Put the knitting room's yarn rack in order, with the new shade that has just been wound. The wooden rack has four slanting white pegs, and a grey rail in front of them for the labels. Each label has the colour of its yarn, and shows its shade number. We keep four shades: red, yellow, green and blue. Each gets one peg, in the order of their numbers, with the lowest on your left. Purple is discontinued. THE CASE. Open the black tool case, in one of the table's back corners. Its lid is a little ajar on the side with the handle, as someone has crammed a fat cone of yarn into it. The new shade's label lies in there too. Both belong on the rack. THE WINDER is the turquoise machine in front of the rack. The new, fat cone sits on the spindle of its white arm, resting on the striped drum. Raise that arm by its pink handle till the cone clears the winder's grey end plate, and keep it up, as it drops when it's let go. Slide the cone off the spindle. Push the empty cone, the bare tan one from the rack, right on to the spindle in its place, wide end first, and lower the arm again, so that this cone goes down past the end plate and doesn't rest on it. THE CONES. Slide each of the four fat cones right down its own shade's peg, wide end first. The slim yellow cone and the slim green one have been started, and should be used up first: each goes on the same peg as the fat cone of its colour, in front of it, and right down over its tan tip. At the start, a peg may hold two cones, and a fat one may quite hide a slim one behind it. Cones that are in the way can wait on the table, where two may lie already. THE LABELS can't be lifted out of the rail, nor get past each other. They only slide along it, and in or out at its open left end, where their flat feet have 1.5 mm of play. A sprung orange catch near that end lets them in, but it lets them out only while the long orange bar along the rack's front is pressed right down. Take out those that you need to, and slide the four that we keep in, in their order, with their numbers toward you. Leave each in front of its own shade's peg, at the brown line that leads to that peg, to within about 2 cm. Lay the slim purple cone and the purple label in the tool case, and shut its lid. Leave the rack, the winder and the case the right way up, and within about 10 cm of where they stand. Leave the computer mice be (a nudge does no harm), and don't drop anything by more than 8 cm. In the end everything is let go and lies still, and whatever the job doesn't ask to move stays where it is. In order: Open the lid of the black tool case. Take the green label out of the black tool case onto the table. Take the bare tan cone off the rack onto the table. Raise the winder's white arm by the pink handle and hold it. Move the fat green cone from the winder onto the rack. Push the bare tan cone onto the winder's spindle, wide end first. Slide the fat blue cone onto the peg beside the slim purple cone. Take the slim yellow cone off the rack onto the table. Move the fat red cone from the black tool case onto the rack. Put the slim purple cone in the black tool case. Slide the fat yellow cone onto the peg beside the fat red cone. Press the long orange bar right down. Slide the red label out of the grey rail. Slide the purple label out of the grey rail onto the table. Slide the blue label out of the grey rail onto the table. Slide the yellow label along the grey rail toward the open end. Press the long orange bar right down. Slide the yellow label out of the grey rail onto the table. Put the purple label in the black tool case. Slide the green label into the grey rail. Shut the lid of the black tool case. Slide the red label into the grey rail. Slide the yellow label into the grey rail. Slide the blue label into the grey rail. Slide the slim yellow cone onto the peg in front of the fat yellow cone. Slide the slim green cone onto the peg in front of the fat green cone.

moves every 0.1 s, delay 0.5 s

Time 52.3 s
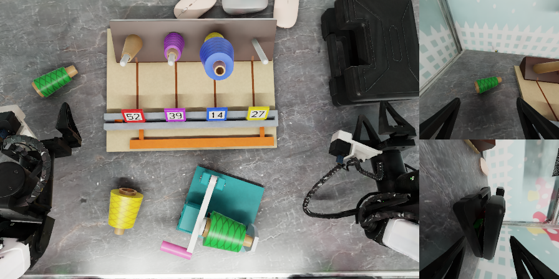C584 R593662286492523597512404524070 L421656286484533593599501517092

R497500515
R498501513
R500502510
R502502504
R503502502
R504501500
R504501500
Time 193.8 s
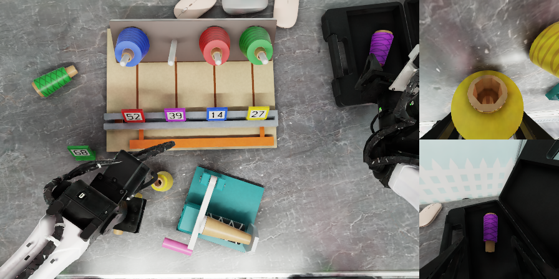C584 R602662312519536591598501480075 L459675234494599484597502476063

R435472466508501510500 L518448518488468466490
R436475465507501511500 L523452530486465461490
R436477464506501511500 L528454537485465457490
R438479464505501512500 L533454548484467455490
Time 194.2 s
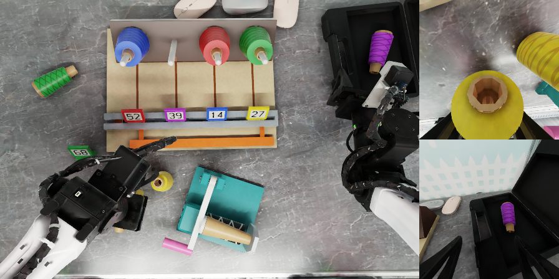C584 R581658302511536593599506486085 L461667236500599485598497480063

R438481464504501513500 L535454558484469454490
R438481465504500514500 L536452565485474458490
R438481466504500514500 L535449567488479461490
R436479468504499515500 L531452558491485469490
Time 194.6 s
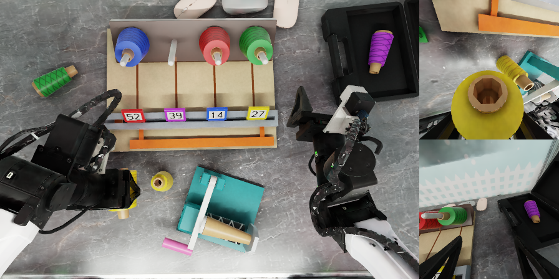C584 R555648290500528596598517495085 L463655248538591486592464514063

R433473471504498517500 L525456548493490476490
R429470474504497519500 L517465531494494483490
R427475476503495520500 L512472521496496488490
R429482481501494519500 L506480508496498492490
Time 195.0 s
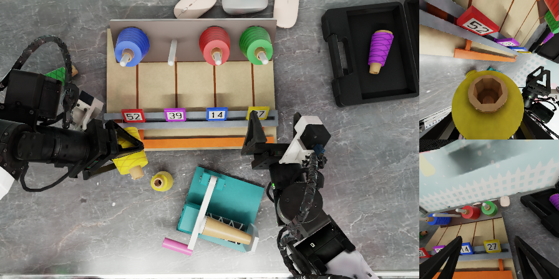C584 R530643277488525596596529505085 L469647270572569493564437544063

R432485485500492519500 L504484502497499493490
R447486499500493517500 L503485499497499494490
R459488510501494516500 L503486498497500494490
R476494517501497510500 L502487498497500495490
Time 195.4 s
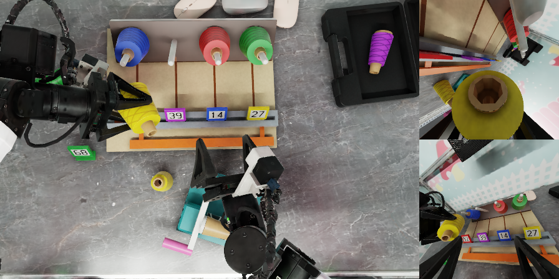C584 R504634266474517595588545516085 L474640284582557498550429550063

R485498519501499506500 L502487498497500495490
R493497515501500504500 L502489498498500496490
R495495510501500503500 L501493497498500497490
R495494504501500503500 L501496497
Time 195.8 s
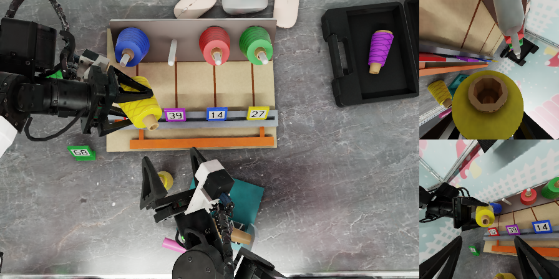C584 R485632262463514592579557523085 L474639285583556498549429551063

R495495503 L500497499
R496496503 L500498500
R496496503
R497497503
